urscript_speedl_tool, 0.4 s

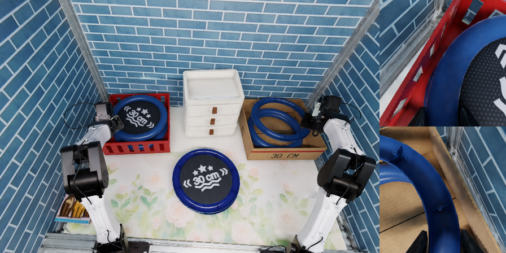R 593 743 607, 24 79 56, 92 0 -39, 36. L -352 774 606, -20 73 65, 86 -18 47, 36. Camera 885, 2 79 62, 100 -3 0

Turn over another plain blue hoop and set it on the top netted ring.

speedl(in_tool([0.018, -0.014, -0.129, 0.14, 0.10, 0.05]), a=5) # right
rq_move(186) # right
speedl(in_tool([-0.041, -0.015, 0.030, 0.02, -0.07, 0.00]), a=5) # left
rq_move(114) # left
